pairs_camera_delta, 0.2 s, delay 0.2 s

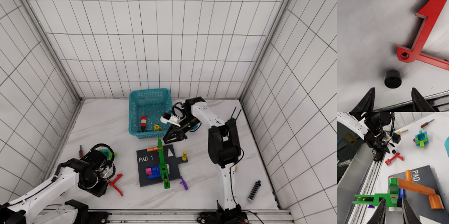R -10 131 811, -79 61 5, -19 -32 93, 22. L -321 363 805, 1 66 75, 92 29 -27, 50. Camera 886, 0 -65 -76

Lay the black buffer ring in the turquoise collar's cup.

R: grip=-1 | L: position x=+2 y=+6 z=+14 rotation rx=+0.8 ry=+0.3 rz=+0.0 grip=+1
